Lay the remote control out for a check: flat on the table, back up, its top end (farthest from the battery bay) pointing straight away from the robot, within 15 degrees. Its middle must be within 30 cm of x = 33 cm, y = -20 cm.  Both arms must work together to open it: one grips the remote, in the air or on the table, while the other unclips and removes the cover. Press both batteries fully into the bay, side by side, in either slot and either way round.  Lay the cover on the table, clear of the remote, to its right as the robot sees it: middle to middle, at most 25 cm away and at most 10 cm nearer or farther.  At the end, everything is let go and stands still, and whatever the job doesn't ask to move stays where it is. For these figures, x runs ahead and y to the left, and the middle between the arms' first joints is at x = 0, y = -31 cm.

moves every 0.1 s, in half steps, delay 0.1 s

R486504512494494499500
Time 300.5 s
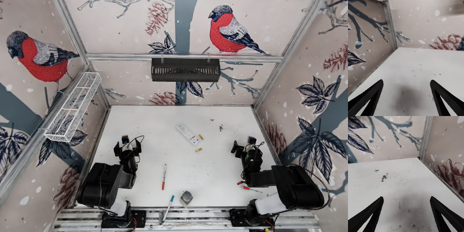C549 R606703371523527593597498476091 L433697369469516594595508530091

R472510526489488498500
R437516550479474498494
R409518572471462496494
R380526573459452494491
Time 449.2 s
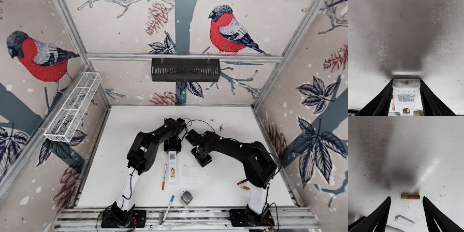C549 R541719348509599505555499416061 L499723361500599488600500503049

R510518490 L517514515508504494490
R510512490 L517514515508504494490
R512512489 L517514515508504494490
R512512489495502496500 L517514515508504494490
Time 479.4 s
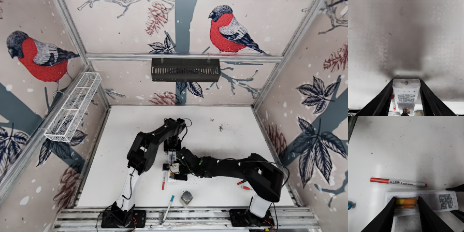C549 R497716330437577512499483599042 L499723361500599487600501501049

L520512518510502493490
L520514518510502493490
L521512520510500493490
L520514518510500493490
L520514518510502493490
L521514520510502493490
R500504500 L521514520510502493490
R500508500 L520514518510500493490
R500510500 L520514518510500493490
R500510500497500499500 L521514520510502493490
R501512502491500501500 L521514520510502493490
R501512502486500500500 L520512518510502493490
R499514503478500500500 L520514518510500493490
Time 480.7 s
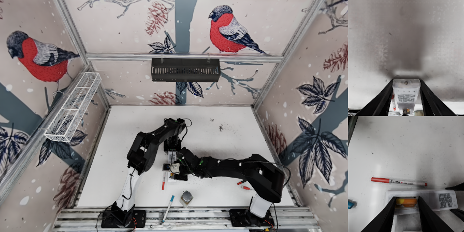C549 R497716330437577512499483599042 L499723361500599487600501501049

R498514501474498501500 L520512518510500493490
R497516502473498499500 L521512520510502493490
R495516503473498499500 L520514518510502493490
R495516503476498500500 L520514518510502493490
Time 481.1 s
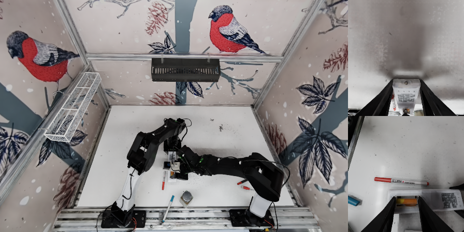C549 R498716329437577505499492600042 L499723361500599487600501501049

R495514503478498500500 L521514520510502493490
R493514505483498500500 L520512518510502493490
R493514505486498500500 L520514518510502493490
R493512505488498501500 L521514520510502493490
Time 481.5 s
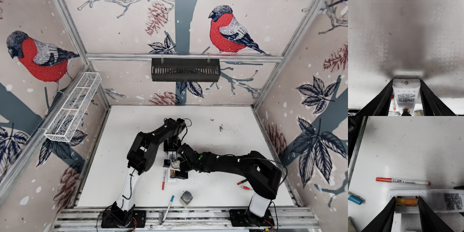C549 R498716330437578500499499600042 L499723361500599487600501501049

R493512505490500500500 L520514518510502493490
R493512505493500500500 L521514520510502493490
R495512503494500499500 L520512518510502493490
R498508504 L521514520510502493490
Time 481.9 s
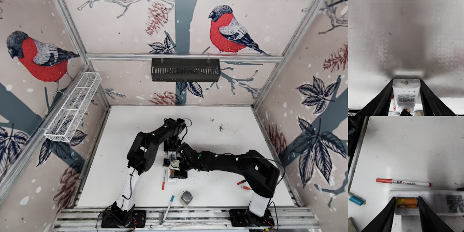C549 R497717330437577497499503600042 L499723361500599487600501501049

R499508503 L520514518510500493490
R501508504 L520514518510500493490
R503508505 L520514518510498493490
R503506505 L520512518510498493490
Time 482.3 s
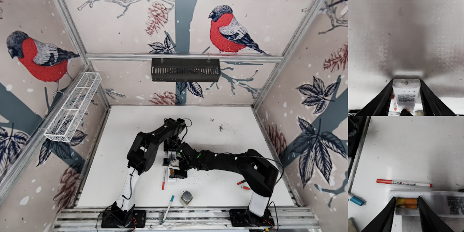C549 R497717330436577495499505600042 L499723361500599487600500500049

R502506503 L520514518510498493490
R502506503 L520512518510498493490
R502506503 L520514518510498493490
R503506505 L520512518510498493490
R503506505 L520514518510498493490
R503506505 L520512518510498493490
R502506503 L520514518510498493490
R502506503 L520514518510498493490
R502506503 L520514518510498493490
R502504503 L520512518510498493490
R502504503 L520514518510498493490
R502504503500500500514 L520512518510498493490
R502504503500500500510 L520512518510498493490
R500502500500500500506 L520512518510498493490
R499498496 L520514518510498493490
